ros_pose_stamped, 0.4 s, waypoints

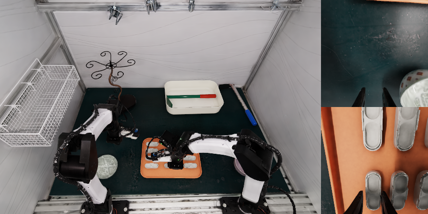R 188 6 32, 1 19 -98, 100 -3 0, 27. L 292 275 92, 0 0 -100, -100 0 0, 26. Camera -142 77 865, 65 -3 -76, -3 -100 1
right_pose: {position: {x: 0.1878, y: 0.0065, z: 0.0318}, orientation: {x: -0.715, y: -0.692, z: -0.071, w: 0.066}}
right_gripper: {position: 0.0272}
left_pose: {position: {x: 0.2921, y: 0.2751, z: 0.0921}, orientation: {x: 0.706, y: -0.708, z: -0.002, w: 0.001}}
left_gripper: {position: 0.0259}

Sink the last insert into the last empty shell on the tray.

right_pose: {position: {x: 0.1888, y: 0.0062, z: 0.0599}, orientation: {x: -0.716, y: -0.691, z: -0.073, w: 0.066}}
right_gripper: {position: 0.0266}
left_pose: {position: {x: 0.2921, y: 0.2751, z: 0.0922}, orientation: {x: 0.706, y: -0.708, z: -0.002, w: 0.001}}
left_gripper: {position: 0.0273}
